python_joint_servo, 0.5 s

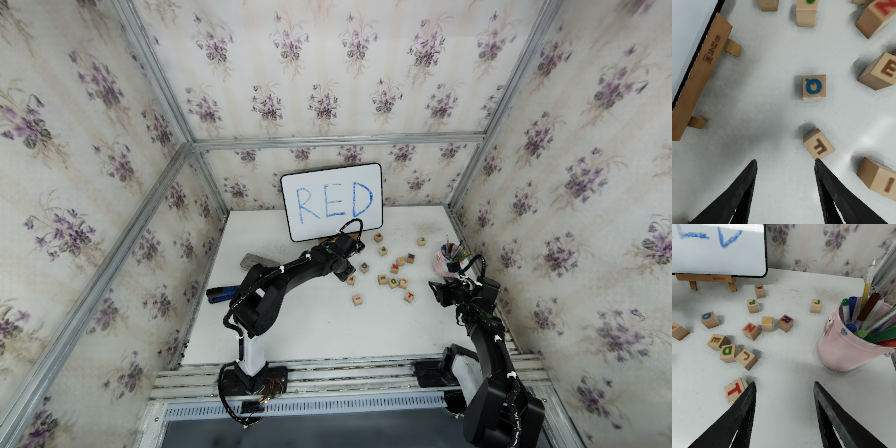R joints -26 48 18 -10 -33 -24, 264 -324 115, 83 23 -51, 26 -96 -1, 53. L joints -43 110 79 -30 -4 13, 355 6 82, 41 -25 -88, -76 -62 -19, 52. Camera -141 53 910, 66 -2 -76, -4 -100 0
right.servo_j([-0.459, 0.830, 0.314, -0.173, -0.581, -0.411])
right.gripper.move(0.053)
left.servo_j([-0.743, 1.916, 1.370, -0.526, -0.076, 0.234])
left.gripper.move(0.052)

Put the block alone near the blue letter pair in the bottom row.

right.servo_j([-0.461, 0.827, 0.315, -0.177, -0.591, -0.415])
right.gripper.move(0.052)
left.servo_j([-0.813, 2.149, 1.757, -0.784, 0.084, 0.405])
